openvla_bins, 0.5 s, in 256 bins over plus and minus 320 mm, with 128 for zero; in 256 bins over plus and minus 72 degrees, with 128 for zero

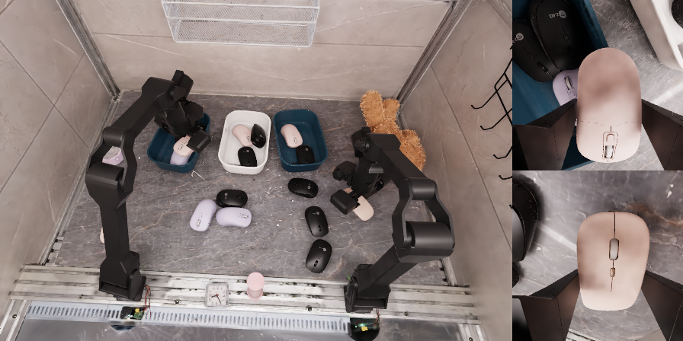R 301 96 834, 8 64 77, 81 -49 32, 51. L -216 -91 898, 7 43 90, 79 52 -32, 54. Camera 821, 2 -52 -85

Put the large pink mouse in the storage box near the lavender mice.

128 128 128 128 128 128 117 103 123 130 130 109 96 119
